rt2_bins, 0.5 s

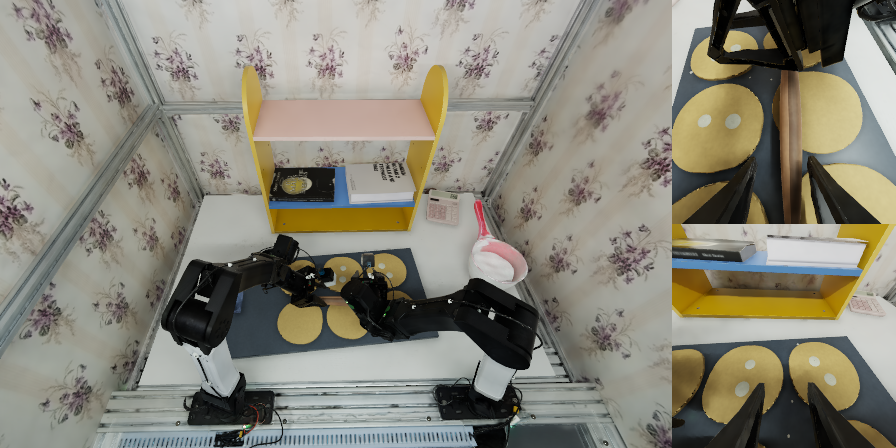R 323 -45 93, 92 -3 -38, -2 -100 4, 42. L 281 82 51, -2 -72 -69, -100 6 -4, 50. Camera -149 57 874, 65 -2 -76, -2 -100 1

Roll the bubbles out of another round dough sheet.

0 128 128 129 129 127 127 136 128 128 128 127 128 128 108
